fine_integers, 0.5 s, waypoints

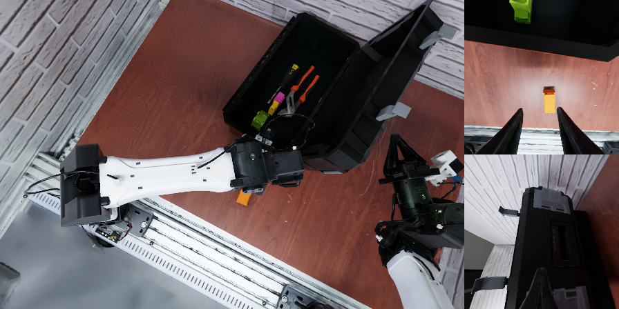R 434 -245 228, 83 56 -2, -2 0 -100, 0. L 247 17 107, 17 5 -98, 0 -100 -5, 48. Camera 143 3 754, 20 10 -97, 44 -90 -1
43391,-24472,22750,-14433,7778,-7553,0,24681,1690,10714,-30818,127,-2581,4818

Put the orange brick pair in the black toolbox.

43298,-24452,22657,-14485,7796,-7503,0,21001,109,9514,-31034,-1165,-3608,4946
